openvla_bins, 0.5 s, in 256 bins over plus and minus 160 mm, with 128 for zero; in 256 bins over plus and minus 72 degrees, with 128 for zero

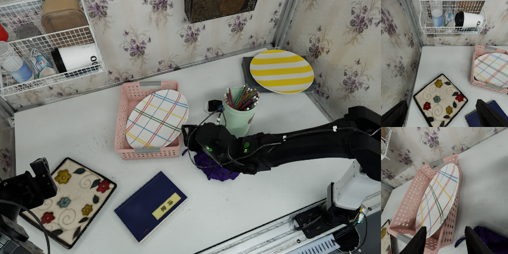R 6 6 777, -49 -38 79, 84 6 54, 51. L -329 86 484, -30 -38 87, 93 -30 20, 88. Camera 779, 0 -56 -83

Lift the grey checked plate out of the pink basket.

128 127 128 127 127 130 149 128 128 128 128 128 128 255
